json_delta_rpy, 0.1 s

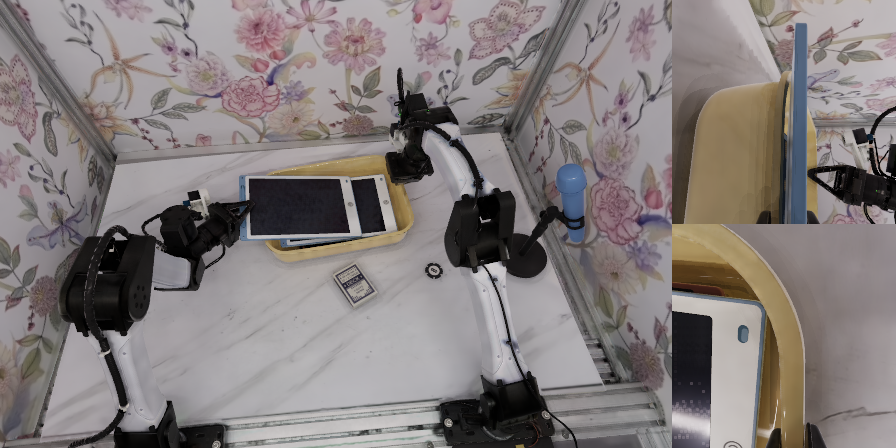R 540 -207 69, 21 14 -97, 12 -99 -12, 8. L 486 162 84, 72 -68 -17, 5 -20 98, 14. Camera -84 -14 847, 55 -3 -84, -8 -100 -2

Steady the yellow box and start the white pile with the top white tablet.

{"right": {"position": {"x": -0.4, "y": 1.3, "z": -0.3}, "rotation": {"roll": 0.0, "pitch": -0.1, "yaw": 0.3}, "grip": 0.00}, "left": {"position": {"x": 0.0, "y": 0.2, "z": -1.2}, "rotation": {"roll": 0.0, "pitch": 0.2, "yaw": 0.0}, "grip": 0.00}}
